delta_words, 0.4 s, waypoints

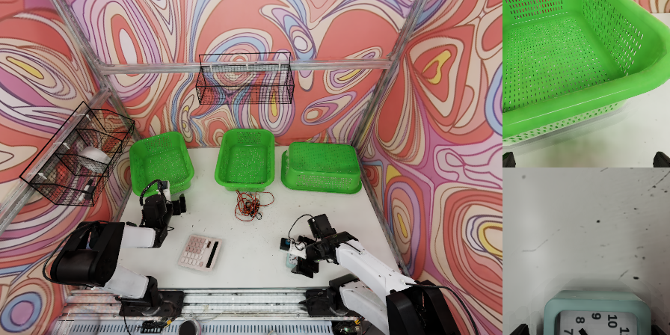R 134 828 258, -49 87 8, 21 3 98, 78. L -364 770 498, -12 42 90, 99 8 10, 91. Camera 853, -3 76 65, 100 3 0

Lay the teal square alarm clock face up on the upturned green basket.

R right 2 away 6 tipaway 1 cw 1 tipright 1 close 18 L right 0
